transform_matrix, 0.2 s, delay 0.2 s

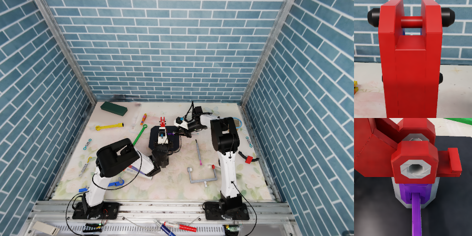R 419 -64 54, -7 87 -48, 100 8 0, 12. L 374 7 129, 100 5 1, 5 -100 1, 22. Camera -151 -63 861, 65 -1 -76, 0 -100 1
right matrix: -0.040 0.997 -0.068 0.419 0.482 0.079 0.873 -0.064 0.875 0.003 -0.483 0.054; gripper: 0.012
left matrix: -0.007 0.053 0.999 0.374 0.007 -0.999 0.053 0.007 1.000 0.008 0.007 0.129; gripper: 0.022

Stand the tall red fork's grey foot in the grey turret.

right matrix: -0.051 0.996 -0.071 0.417 0.479 0.086 0.874 -0.046 0.876 0.010 -0.482 0.053; gripper: 0.000
left matrix: 0.001 0.039 0.999 0.374 0.002 -0.999 0.039 0.006 1.000 0.002 -0.001 0.126; gripper: 0.010
